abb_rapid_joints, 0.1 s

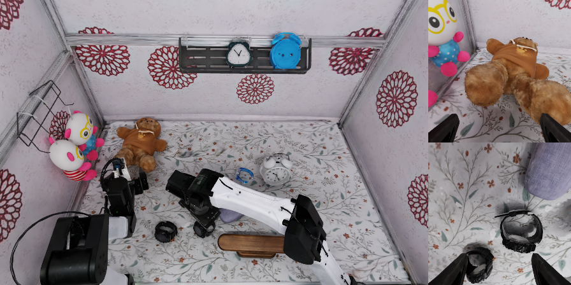R joints 61 128 118 -71 8 103, 246 100 103, 21 6 -98, -64 -74 -18, 73. L joints 5 89 22 50 -9 -2, 393 362 112, 93 22 -28, 23 -97 -1, 89. Camera -113 64 882, 64 -2 -76, -1 -100 1
T_ROB_R: MoveAbsJ [61.0,128.4,118.1,-71.1,7.8,102.5], vmax, fine, tool0;
T_ROB_R: g_MoveTo 72.8;
T_ROB_L: MoveAbsJ [5.0,89.2,22.2,49.6,-8.6,-1.6], vmax, fine, tool0;
T_ROB_L: g_MoveTo 89.4;

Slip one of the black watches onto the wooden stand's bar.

T_ROB_R: MoveAbsJ [63.6,132.6,124.4,-79.9,9.9,109.7], vmax, fine, tool0;
T_ROB_R: g_MoveTo 71.5;
